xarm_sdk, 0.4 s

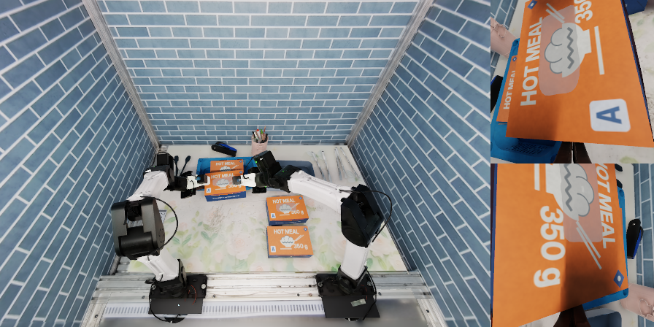R 369 50 158, 40 55 -73, 86 5 51, 0. L 354 240 145, 30 -69 -66, -93 -7 -35, 0. Camera -131 69 876, 64 -1 -76, -1 -100 1
right.set_servo_cartesian([369.3, 50.4, 157.9, 145.0, -26.6, 111.0])
right.set_gripper_position(0)
left.set_servo_cartesian([354.5, 240.5, 145.0, -152.1, -41.4, -105.0])
left.set_gripper_position(0)

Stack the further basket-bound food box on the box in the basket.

right.set_servo_cartesian([413.4, 63.3, 143.0, 145.8, -30.4, 115.8])
left.set_servo_cartesian([408.5, 233.8, 142.0, -153.0, -42.4, -105.6])
